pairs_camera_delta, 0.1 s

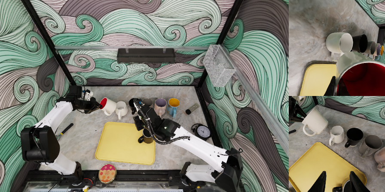R -36 114 739, -47 -13 87, 84 -35 40, 40. L -291 70 884, 54 15 83, 75 -54 -39, 7. Camera 898, 0 -65 -76

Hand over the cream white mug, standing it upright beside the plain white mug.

R: position x=+13 y=+32 z=+11 rotation rx=-16.1 ry=+12.3 rz=+15.5 grip=+1 | L: position x=-38 y=-7 z=+14 rotation rx=-2.3 ry=-9.3 rz=+10.5 grip=-7
